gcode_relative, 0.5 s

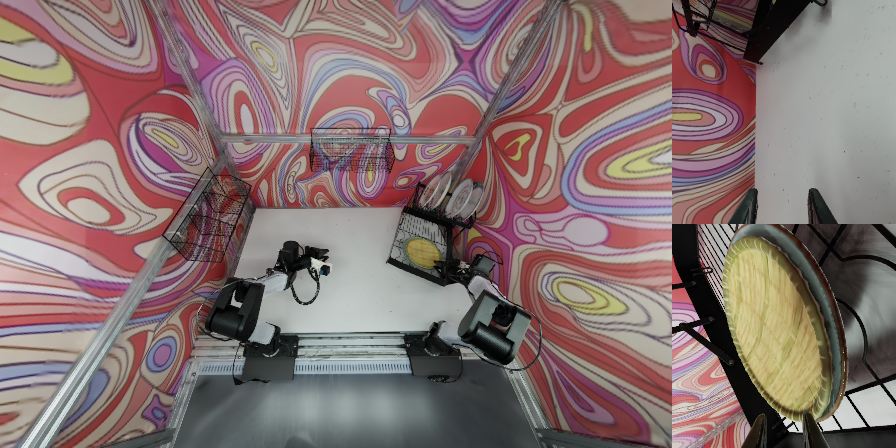R 297 -389 103, 73 28 -63, -64 -4 -76, 24. L 332 103 139, 52 -79 -34, -49 5 -87, 30. Camera -120 63 892, 64 -1 -77, 0 -100 0

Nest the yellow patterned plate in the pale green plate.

T1 G91 G1 X-14.6 Y-19.3 Z33.0 A-1.6 B-2.5 C-1.7 S39.9
T2 G91 G1 X0.0 Y0.0 Z0.0 A0.0 B0.0 C0.0 S30.2
